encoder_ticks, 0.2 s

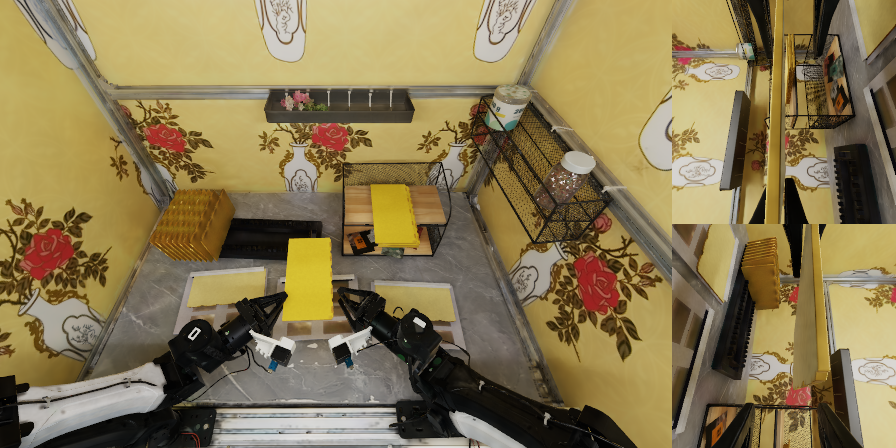R joints 40 48 5 41 -8 -89, 219 -93 182, 67 74 -5, 5 2 100, 43. L joints -53 62 11 50 -5 90, 215 45 195, 67 -75 -2, -2 2 -100, 4. Camera -76 -70 799, 64 -1 -77, -3 -100 -1
2505,2597,2102,2513,1962,1039,43,1442,2751,2169,2620,1993,3067,4

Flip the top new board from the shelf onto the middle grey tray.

2542,2637,2112,2573,1993,1052,44,1442,2751,2169,2621,1993,3067,0
